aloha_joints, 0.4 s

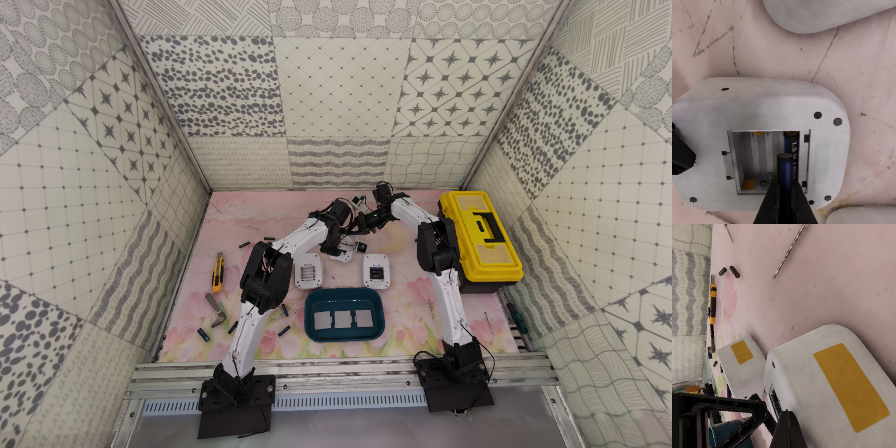R joints 12 145 121 -52 -55 1, 482 -58 63, -5 83 -56, 27 -53 -80, 0. L joints -37 133 110 -48 -1 78, 426 -7 53, 27 -20 -94, -87 38 -33, 9. Camera -110 63 902, 60 -7 -80, -9 -100 2
[-0.640, 2.317, 1.924, -0.841, -0.021, 1.358, 0.10, 0.208, 2.530, 2.104, -0.916, -0.955, 0.017, 0.00]

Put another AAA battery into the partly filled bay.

[-0.644, 2.314, 1.946, -0.819, -0.019, 1.350, 0.00, 0.206, 2.526, 2.075, -0.893, -0.930, 0.035, 0.00]
